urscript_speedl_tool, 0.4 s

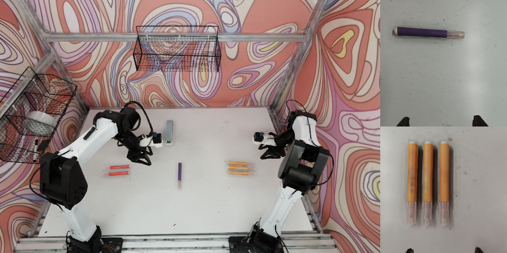R 325 765 474, -50 86 2, 7 2 100, 50. L -171 723 423, 51 85 -15, 1 -18 -98, 49. Camera 878, 0 77 63, 100 0 0

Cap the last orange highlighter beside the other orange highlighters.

speedl(in_tool([-0.002, 0.000, -0.001, 0.00, 0.00, 0.00]), a=5) # right
rq_move(116) # right
speedl(in_tool([0.000, 0.000, 0.000, 0.00, 0.00, 0.00]), a=5) # left
rq_move(115) # left
